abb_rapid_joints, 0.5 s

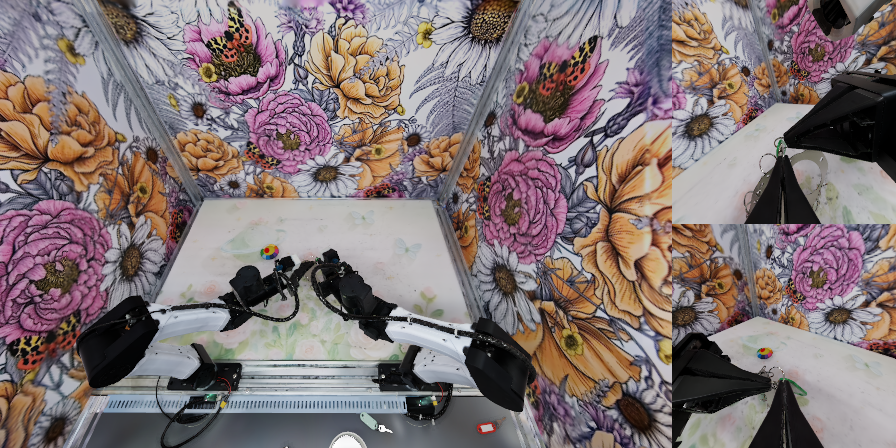R joints 55 65 28 28 21 4, 257 -34 221, 82 56 -14, 57 -83 1, 2. L joints -45 78 25 52 11 13, 257 0 210, 56 -83 -3, -81 -54 -22, 2. Camera -149 -83 875, 65 1 -76, 0 -100 0
T_ROB_R: MoveAbsJ [55.4,65.2,28.0,27.7,20.8,3.6], vmax, fine, tool0;
T_ROB_R: g_MoveTo 1.6;
T_ROB_L: MoveAbsJ [-44.9,78.0,24.6,52.1,11.2,12.9], vmax, fine, tool0;
T_ROB_L: g_MoveTo 1.8;

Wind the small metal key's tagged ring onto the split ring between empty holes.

T_ROB_R: MoveAbsJ [55.9,68.3,22.7,41.8,20.9,1.3], vmax, fine, tool0;
T_ROB_R: g_MoveTo 0.0;
T_ROB_L: MoveAbsJ [-45.4,78.0,24.5,52.7,9.0,12.8], vmax, fine, tool0;
T_ROB_L: g_MoveTo 0.0;
